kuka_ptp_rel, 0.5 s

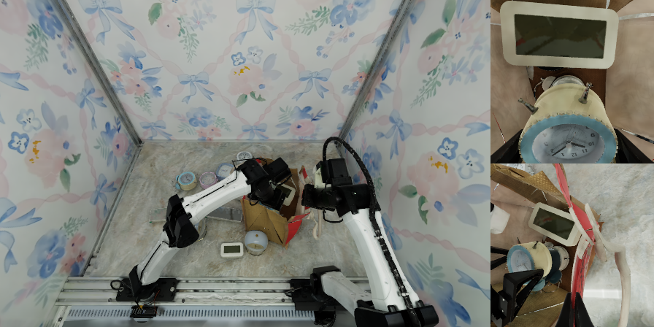R joints 8 61 71 -70 -6 19, 241 -255 246, 47 17 -87, -10 -96 -25, 3. L joints -59 133 138 -76 -1 -30, 275 -134 161, 17 -26 -95, -49 -86 15, 81. Camera -120 -42 884, 63 0 -78, 0 -100 0

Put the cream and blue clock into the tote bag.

R: PTP_REL {A1 0.00, A2 0.00, A3 0.00, A4 -0.06, A5 0.02, A6 0.00}
R: GRIP(0.0)
L: PTP_REL {A1 -0.06, A2 -0.73, A3 -1.62, A4 1.10, A5 0.12, A6 -0.33}
L: GRIP(91.8)
